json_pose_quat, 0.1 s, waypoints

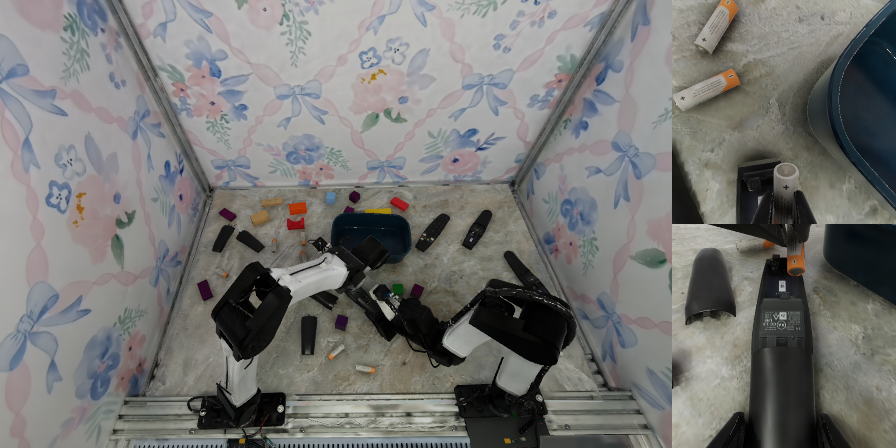R 238 -33 14, 63 59 -51, 68 -73 0, 39. L 339 55 63, 55 13 -82, 59 -76 27, 12. Camera -118 68 882, 61 0 -80, -3 -100 -2
{"right": {"position": [0.238, -0.033, 0.014], "rotation": [0.180, -0.807, -0.320, -0.462], "gripper": 0.039}, "left": {"position": [0.339, 0.055, 0.063], "rotation": [0.039, 0.892, 0.342, 0.295], "gripper": 0.012}}

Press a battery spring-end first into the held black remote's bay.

{"right": {"position": [0.239, -0.033, 0.016], "rotation": [0.179, -0.808, -0.319, -0.463], "gripper": 0.000}, "left": {"position": [0.336, 0.055, 0.049], "rotation": [0.030, 0.894, 0.337, 0.294], "gripper": 0.000}}
